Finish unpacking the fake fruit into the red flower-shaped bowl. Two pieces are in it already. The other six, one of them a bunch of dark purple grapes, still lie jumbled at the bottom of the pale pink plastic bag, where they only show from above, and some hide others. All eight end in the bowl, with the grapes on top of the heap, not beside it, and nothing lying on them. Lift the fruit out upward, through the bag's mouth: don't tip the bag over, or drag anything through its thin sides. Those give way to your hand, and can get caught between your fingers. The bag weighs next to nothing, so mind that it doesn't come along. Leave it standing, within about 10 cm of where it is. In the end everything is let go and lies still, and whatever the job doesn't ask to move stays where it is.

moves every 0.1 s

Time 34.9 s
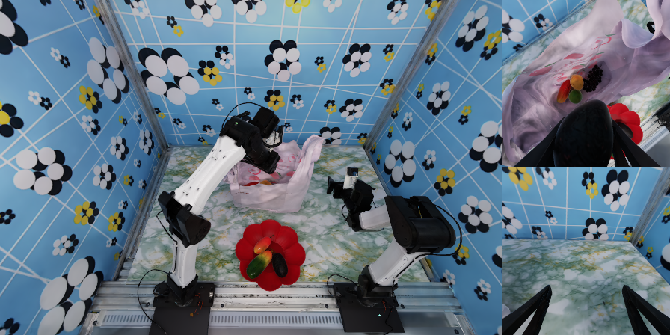C549 R599682393502524597600498499092 L515638371530589536580498440056

L491508472498509505490
L488510463498512507490
L485506456499514507490
L485502456500515506490
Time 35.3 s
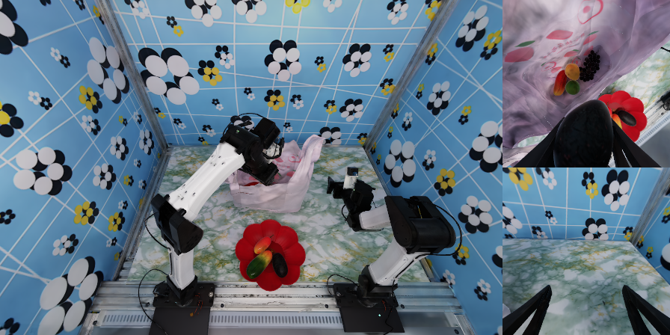C549 R599682393502524597600498499092 L512644361526592528573501432056

L485505459499515506490
L485511460497515506490
L484517460495515507490
L485518460494515507490
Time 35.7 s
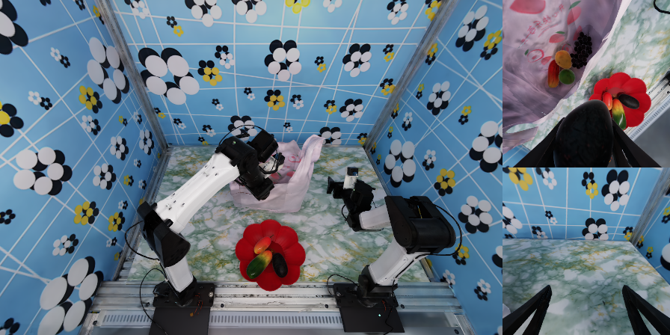C549 R599682393502524597600498499092 L508648350522595522563503422056

L485519460493515506490
L485520459491515506490
L485520461490514505490
L486522461487514505490
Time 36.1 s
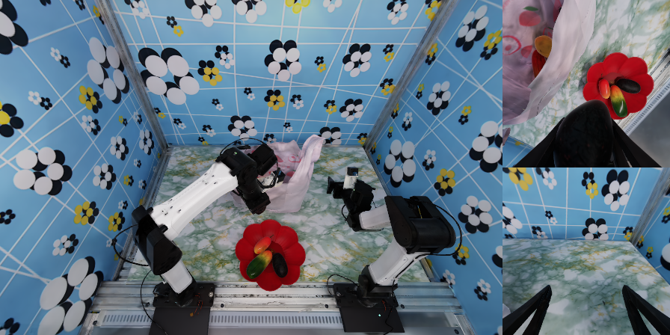C549 R599682393502524597600498499092 L505655341518598513552501415056

L484526459484513505490
L485523463485511504490
L485526462483510505490
L486527462482510505490
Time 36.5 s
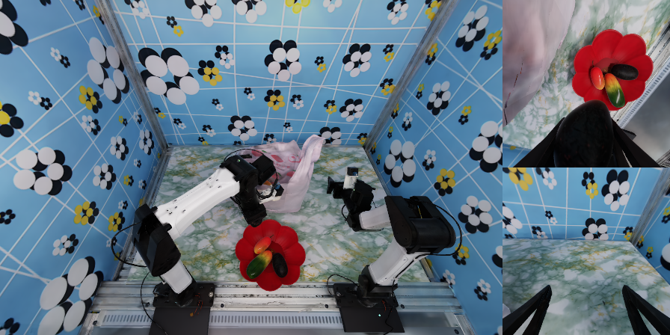C549 R599682393502524597600498499092 L503664334513599498544493411056

L487525465483508505490
L487529465483507507490
L488534466483506509490
L488537467482505511490
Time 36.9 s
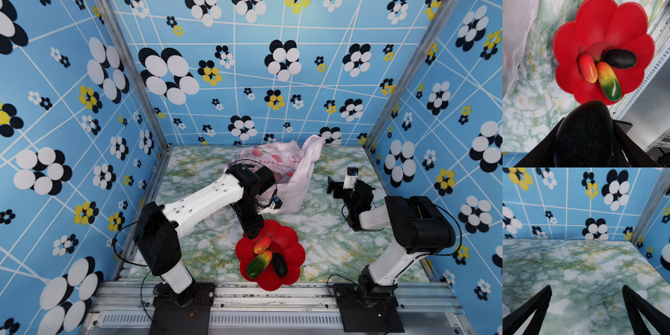C549 R599682393502524597600498499092 L500673327506599485539484409056

L489540471484504511490
L490536475487503509490
L490532477489502507490
L492521481491501505490
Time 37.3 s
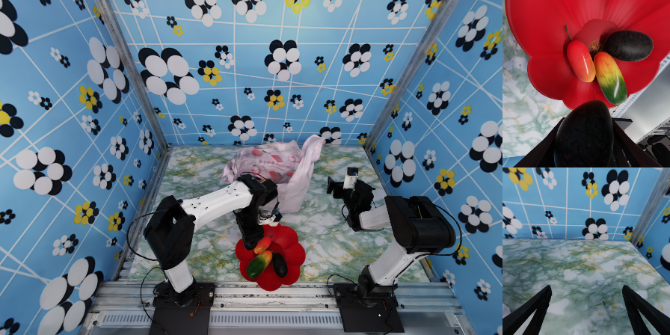C549 R599682393502524597600498499092 L499684322498597477538479410056

L493518484493501503490
L494516486493501503490
L492517484493500503490
L492516485493500504490
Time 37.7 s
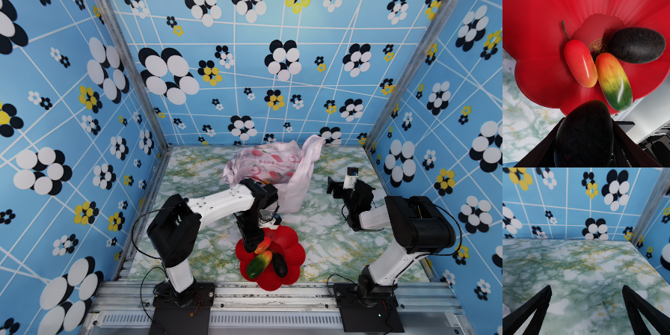C549 R599682393502524597600498499092 L499689322497597476538479410056

L492513484493500503490
L493512485493500503490
L492511485493500503490
L491512485493500504490
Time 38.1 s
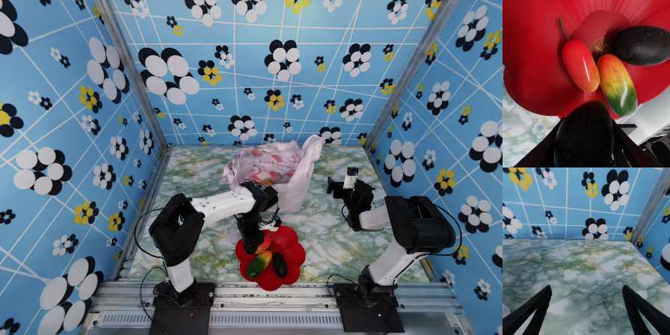C549 R599682393502524597600498499092 L500692322497597476538479410056

L491511485493500504490
L491508485493500503514
L490505485494500503514
L490503485494500503511
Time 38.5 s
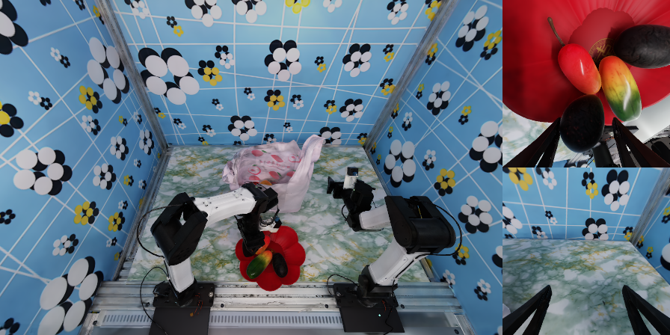C549 R599682393502524597600498499092 L500694322497597475538478410069

L490502485494500503500
L490501485493500503500
L490501485493500504500
L491500486494500503500
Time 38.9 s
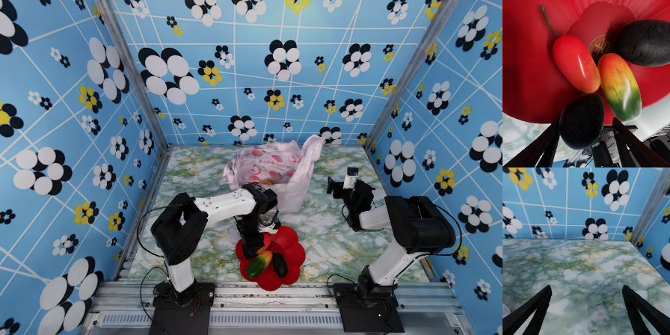C549 R599682393502524597600498499092 L499695320496596473538477410069

L492499489495500503500
L494499492497500502500
L497498496
L499499499
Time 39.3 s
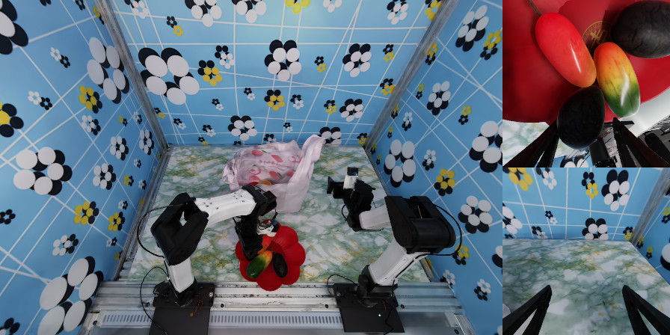C549 R599682393502524597600498499092 L497695318494595470539474411069

hold
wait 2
L501487504
L501476507502499498500
L503455512506498495500
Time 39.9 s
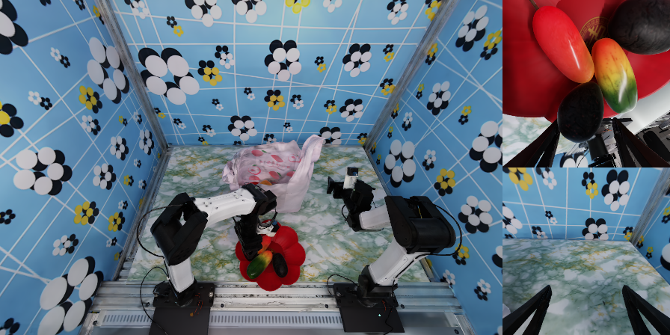C549 R599682393502524597600498499092 L497692318493595469539474411069

L506439517510497491500
L504430519514494487500
L501429519517492486500
L499436520518491487506
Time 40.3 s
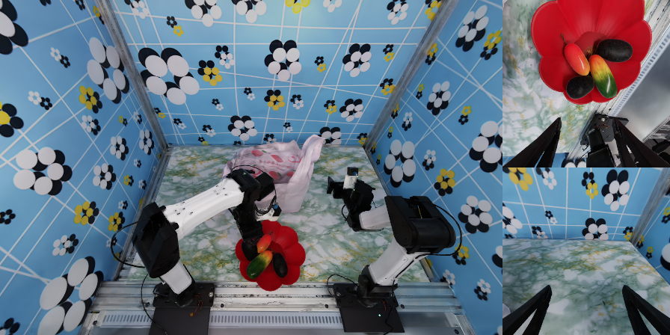C549 R599682393502524597600498499092 L499671322508598483538481410070

L501440524519490488506
L504445535521488490508
L506447544522486491505
L507449552521484492508
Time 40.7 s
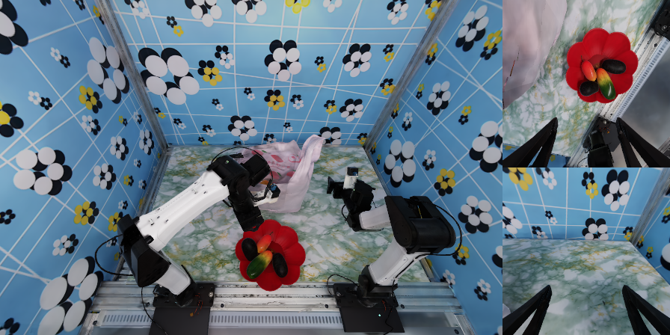C549 R599682393502524597600498499092 L501654330520598502545492411080

L508450557519482492506
L510456560515479492508
L512462561511477492505
L514476558509476492506
